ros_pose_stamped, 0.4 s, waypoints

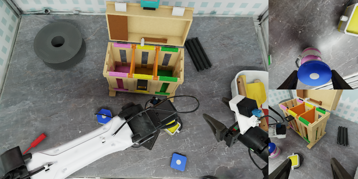R 252 -226 205, 71 57 -41, 62 -78 1, 72. L 193 -13 78, 2 -4 -100, -46 -89 3, 57. Camera 122 1 729, 33 2 -94, 3 -100 -1
right_pose: {position: {x: 0.2519, y: -0.2256, z: 0.2051}, orientation: {x: -0.793, y: -0.280, z: -0.512, w: 0.175}}
right_gripper: {position: 0.0721}
left_pose: {position: {x: 0.1929, y: -0.0134, z: 0.0777}, orientation: {x: 0.971, y: -0.236, z: 0.016, w: 0.017}}
left_gripper: {position: 0.0572}

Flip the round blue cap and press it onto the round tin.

right_pose: {position: {x: 0.2515, y: -0.2245, z: 0.2061}, orientation: {x: -0.790, y: -0.283, z: -0.513, w: 0.178}}
right_gripper: {position: 0.0731}
left_pose: {position: {x: 0.1874, y: -0.0031, z: 0.0624}, orientation: {x: 0.974, y: -0.228, z: 0.000, w: -0.004}}
left_gripper: {position: 0.0503}
